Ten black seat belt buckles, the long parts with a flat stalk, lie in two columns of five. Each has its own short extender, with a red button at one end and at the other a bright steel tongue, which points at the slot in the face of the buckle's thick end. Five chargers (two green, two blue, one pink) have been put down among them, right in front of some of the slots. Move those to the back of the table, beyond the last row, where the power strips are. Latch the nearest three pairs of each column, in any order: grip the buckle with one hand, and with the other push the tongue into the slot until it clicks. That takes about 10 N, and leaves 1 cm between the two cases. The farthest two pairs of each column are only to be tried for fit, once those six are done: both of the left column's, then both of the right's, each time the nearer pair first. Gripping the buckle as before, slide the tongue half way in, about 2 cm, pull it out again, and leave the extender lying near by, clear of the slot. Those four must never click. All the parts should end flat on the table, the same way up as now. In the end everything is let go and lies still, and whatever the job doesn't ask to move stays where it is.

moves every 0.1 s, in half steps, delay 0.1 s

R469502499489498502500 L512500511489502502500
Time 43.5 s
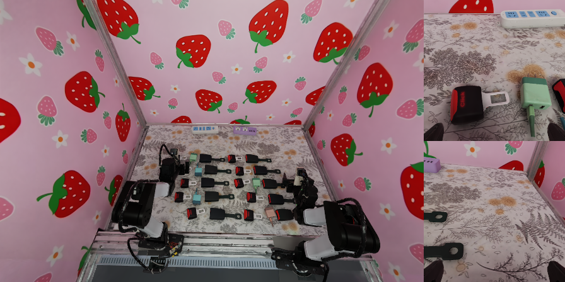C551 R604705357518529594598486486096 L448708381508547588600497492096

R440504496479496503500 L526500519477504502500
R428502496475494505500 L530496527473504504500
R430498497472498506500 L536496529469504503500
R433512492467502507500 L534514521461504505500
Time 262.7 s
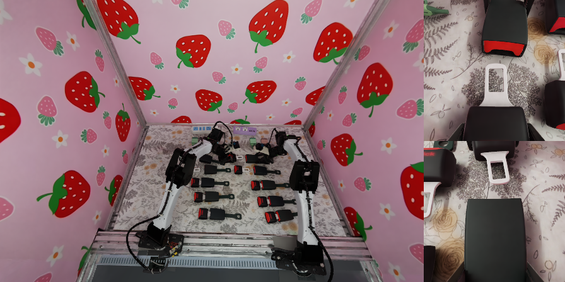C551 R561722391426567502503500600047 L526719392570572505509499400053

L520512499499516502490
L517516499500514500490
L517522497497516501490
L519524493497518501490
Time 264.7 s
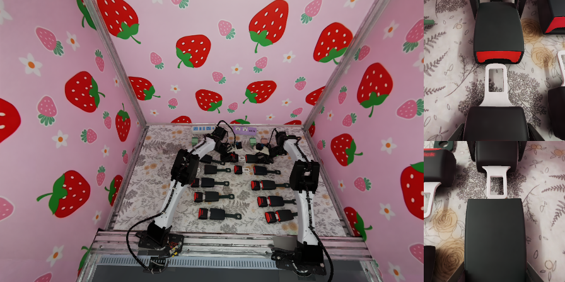C551 R561722391425566502503500600047 L530721393569572497497499400053

L498522489
L497540479499496502490
L498538477
L509532479497496505490
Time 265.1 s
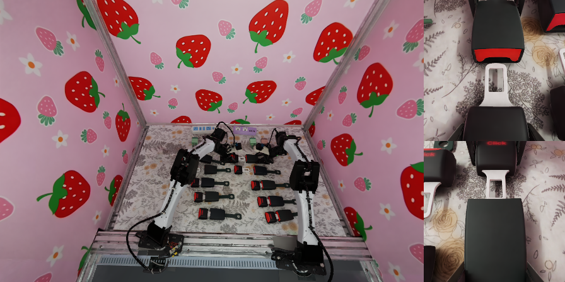C551 R561722391425566502503500600047 L530723393571570499497501400053

L519534479494496508490
L525530481493496510490
L526526486492496512490
L517524492492496512490
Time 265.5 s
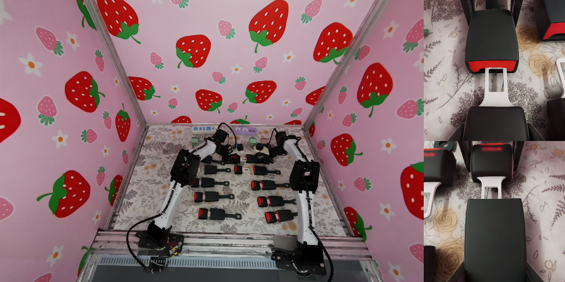C551 R561722391425566502503500600047 L533723392572569499497502400053

L518512498493496510490
L520498499493496510490
L516498498494496508490
L511498498496498507490
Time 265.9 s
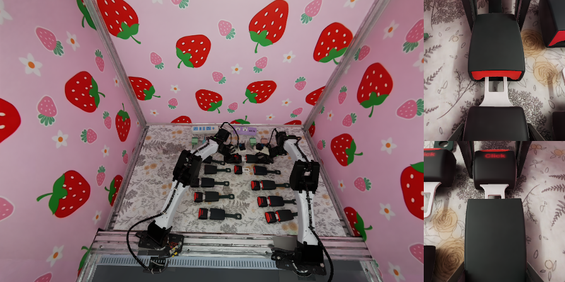C551 R561722391425566502504501600047 L536723392570571499498501400053

L509498497
L508498498
L508498498
L508498498
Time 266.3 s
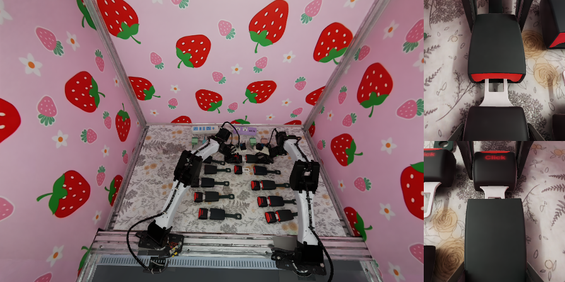C551 R561722391425566502504501600047 L536723392569572498498499400053

L508498498
L506498499
L506500499
L506500499
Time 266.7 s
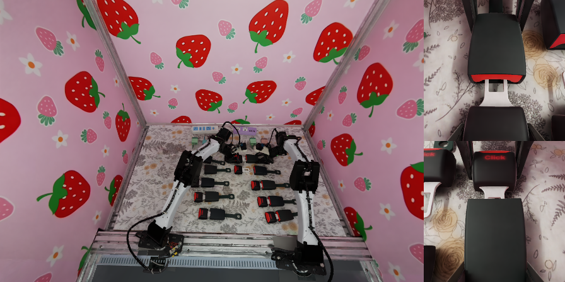C551 R561722391425566502504501600047 L536723392568573498498499400053

L506500499
L506500499
L504500501
L504500501
L504500501
L504500501
L504500501
L486496503
L468492505501500496490
L466492504
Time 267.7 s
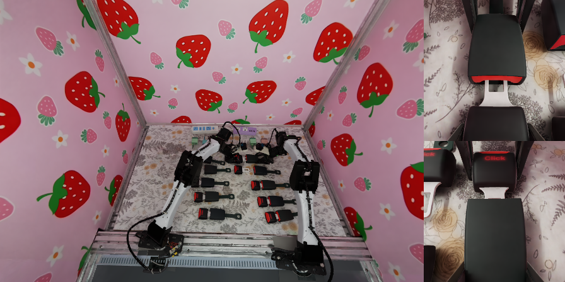C551 R561722391425566502504501600047 L536723392569573498499499400053

L455492503
L445494504
L437494501
L438494499
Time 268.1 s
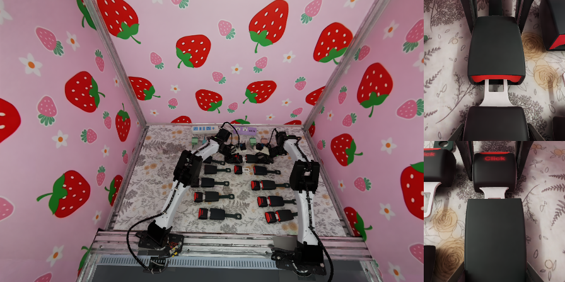C551 R561722391425566502504501600047 L536723392571570499498501400053

L433496499495498504490
L432498501495496504490
L430498501494496506490
L428500500494496506490
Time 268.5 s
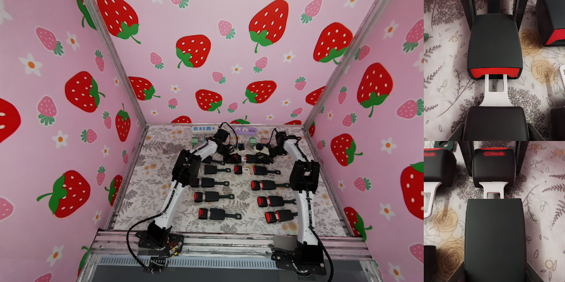C551 R561722391425566502504501600047 L534723392573569499497501400053

L428500500494496506490
L431502499494496508490
L435502500494496508490
L437502501493496510490
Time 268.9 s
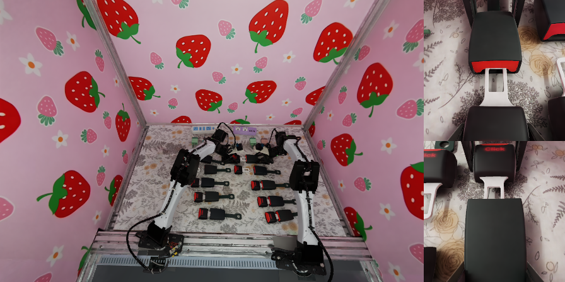C551 R560722391425566502503501600047 L533723392574568498496502400053

L437502501493494510490
L437502501493494510490
L437502501493494510490
L444500501493494510490
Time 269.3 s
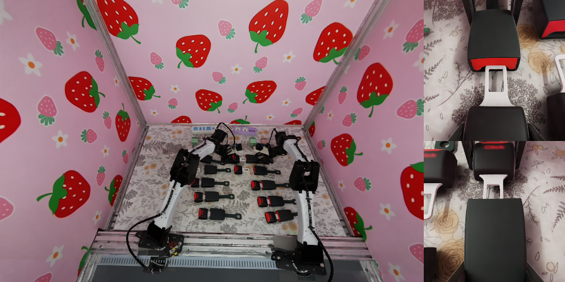C551 R560722391425566502503501600047 L530723392573568498496501400053

L467500499496496507490
L494498491
L508498488
L508498491
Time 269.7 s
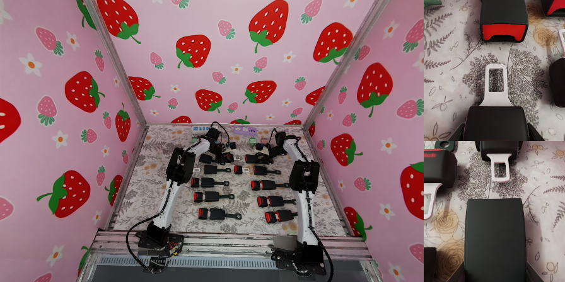C551 R560722391425566502503501600047 L523723394571570499500499400053

L509498494
L509498494
L509498494
L508498496
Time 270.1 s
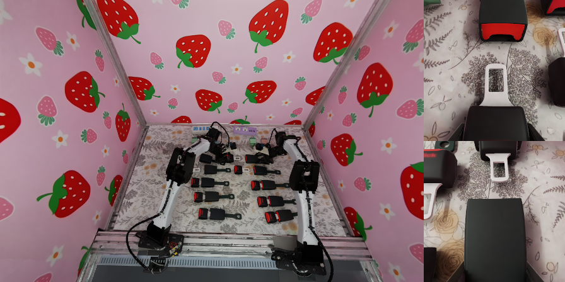C551 R560722391425566502503501600047 L523723393571571499499499400053

L508498496
L506498499
hold
hold
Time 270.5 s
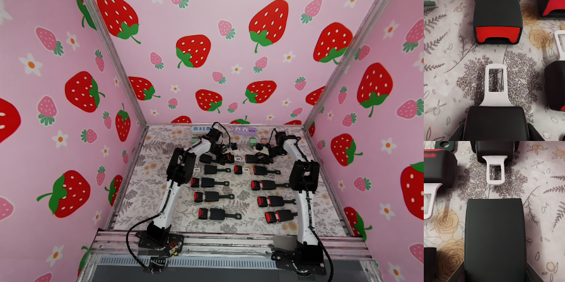C551 R560722391425566502503501600047 L524723392570571498499499400053

hold
hold
hold
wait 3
R502498501500500500527 L501498503501500498526
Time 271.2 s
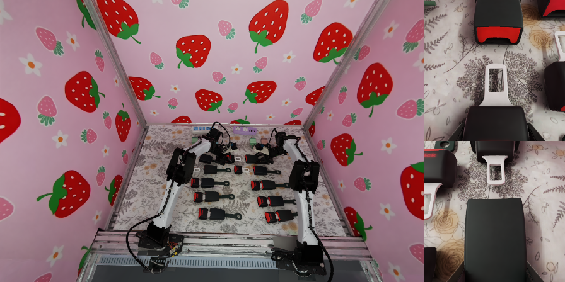C551 R560722391425566502503501600047 L524723392570571498499499400053

R502494501500500500528 L501498503501500498526
R500472500501500503519 L501480503501500498519
R493448500 L501460503
R487420498500498507500 L499438502
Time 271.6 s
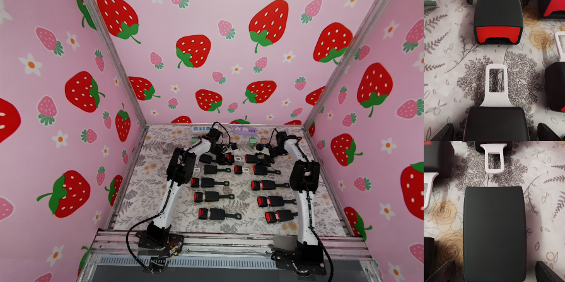C551 R563723391428569502504501600073 L524723392570571498499498400077

R484402499501498510500 L501412503
R487398487501498510500 L497396501
R491412470497498512500 L493388496
R506432448489498512500 L479402481
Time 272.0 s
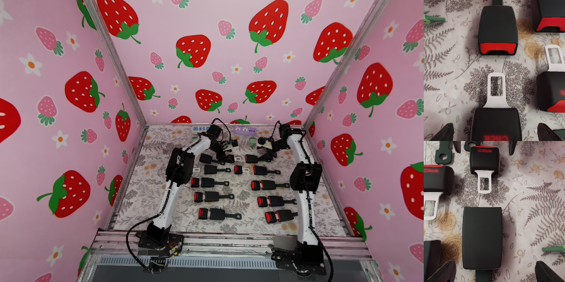C551 R563711394429570506504495600073 L524714393571571499499499400077

R519418443495498511500 L467416471
R530406441502498511500 L456436458
R531410443508496510500 L450456452
R516428455508496510500 L456474466
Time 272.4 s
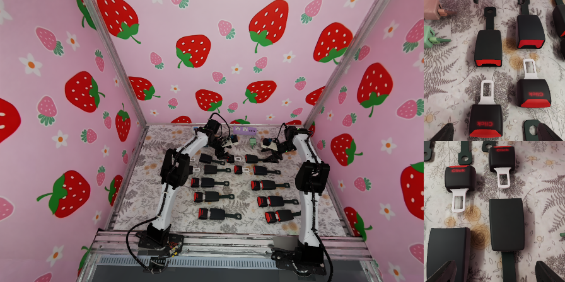C551 R570704385428570503506502600073 L521700387571570499499499400077

R507444461508494510500 L459482475
R502454465507494512500 L466484479
R502456468508496510500 L467486478
R500450471508496510500 L471480483
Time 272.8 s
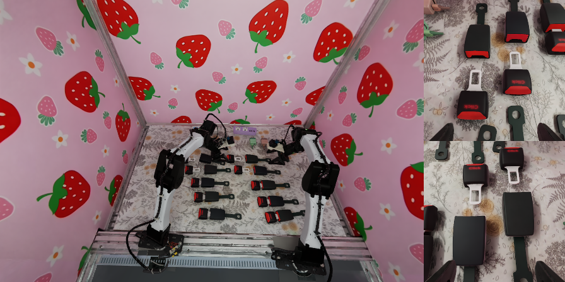C551 R574702380428570503505501600073 L516699383571571498500498400077

R497450483511496509500 L478482490
R494450487511496509500 L481486489
R492456483508496510500 L481490489
R492456480506498509500 L477490487
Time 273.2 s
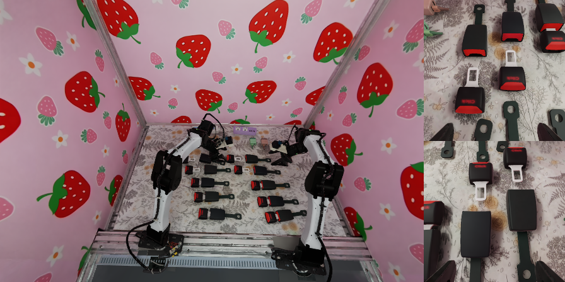C551 R576700378428569504504499600073 L514697382571570499500498400077

R494454479508498510500 L476486489
R496452481508498510500 L476484489
R493454486508498510500 L481486489
R488458489508498510500 L486490493
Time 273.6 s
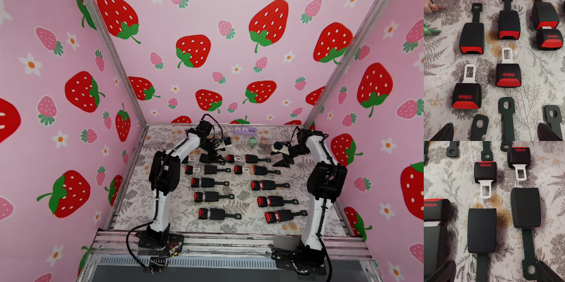C551 R578699376428569504504498600073 L512696380571570499500499400077

R482462491505498511500 L486494496
R481462492505498511500 L488496497
R482462495506498509500 L488496497
R482462495506498509500 L488496497
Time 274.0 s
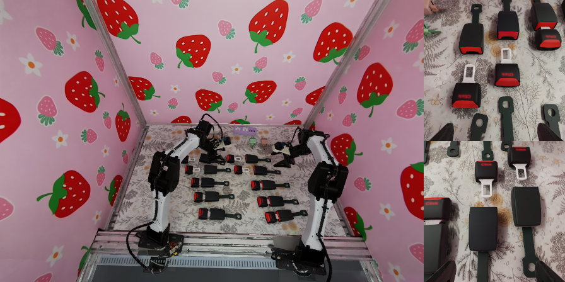C551 R578699375428569504504498600073 L512695380571570499499499400077

R482464495505498511500 L489496498
R486472496503498509500 L494496498
R489486495500500507500
R494496498
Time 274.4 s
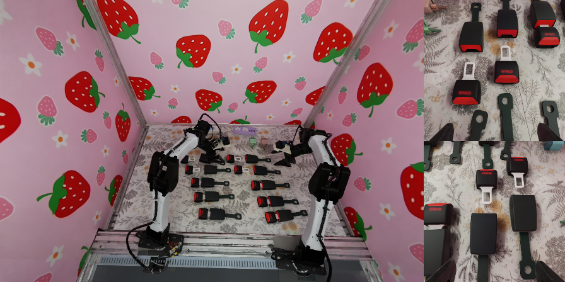C551 R577694375426567506504496600073 L511695379571570498499499400077

hold
hold
hold
hold
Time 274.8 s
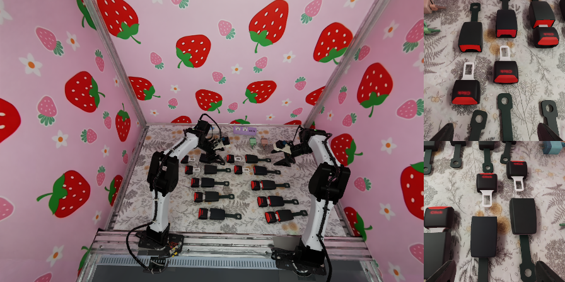C551 R577694375425566506504496600073 L511695379571570498499499400077

hold
hold
hold
hold
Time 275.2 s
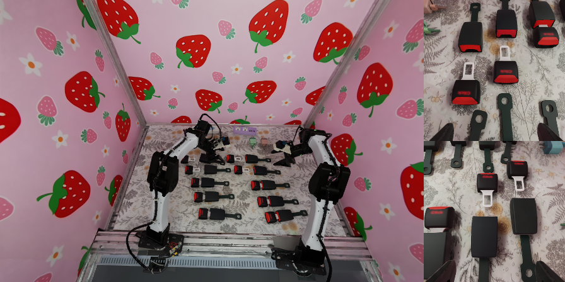C551 R577694375425566506504496600073 L511695379571570498499499400077

hold
hold
hold
hold
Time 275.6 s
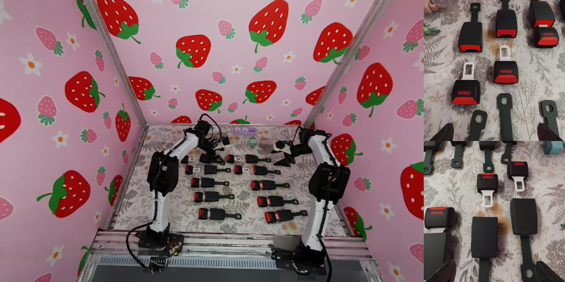C551 R577694375425566506504496600073 L511695379571570498499499400077

hold
hold
hold
hold
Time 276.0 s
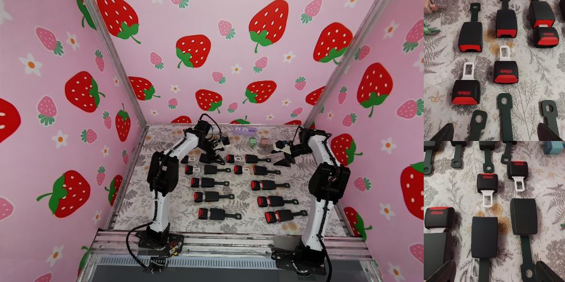C551 R577694375425566506504496600073 L511695379571570498499499400077

done
